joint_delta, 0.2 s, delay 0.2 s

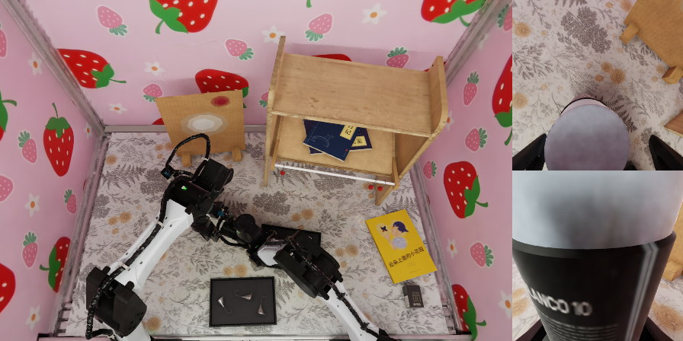R joints 47 143 77 64 -19 -1, 383 179 79, 41 91 -4, 91 -41 0, 69. L joints -30 105 98 -67 -26 -75, 384 170 202, 43 25 -87, 71 -68 16, 95. Camera 0 0 1085, 47 0 -88, -1 -100 0

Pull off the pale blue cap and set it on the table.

R500500500500500500485 L512501466524498517500
